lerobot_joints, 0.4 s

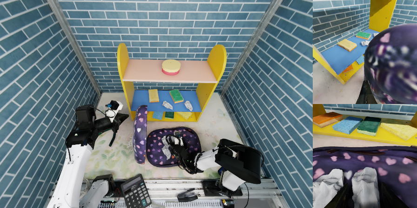R joints 59 101 23 39 42 27, 270 -74 25, 87 15 -47, 18 -98 2, 57. L joints 8 58 55 -31 53 27, 286 206 288, 60 -72 -35, -77 -64 1, 0. Camera -57 61 798, 64 -1 -77, -1 -100 1
{"right_j1.pos": 58.8, "right_j2.pos": 100.8, "right_j3.pos": 23.5, "right_j4.pos": 38.6, "right_j5.pos": 42.1, "right_j6.pos": 27.0, "right_grip.pos": 61, "left_j1.pos": 7.9, "left_j2.pos": 57.6, "left_j3.pos": 54.9, "left_j4.pos": -31.0, "left_j5.pos": 52.9, "left_j6.pos": 27.0, "left_grip.pos": 0}

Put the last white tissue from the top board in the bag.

{"right_j1.pos": 58.8, "right_j2.pos": 88.3, "right_j3.pos": 24.7, "right_j4.pos": 24.9, "right_j5.pos": 42.5, "right_j6.pos": 27.5, "right_grip.pos": 64, "left_j1.pos": 7.9, "left_j2.pos": 57.6, "left_j3.pos": 54.9, "left_j4.pos": -31.0, "left_j5.pos": 52.9, "left_j6.pos": 27.0, "left_grip.pos": 0}
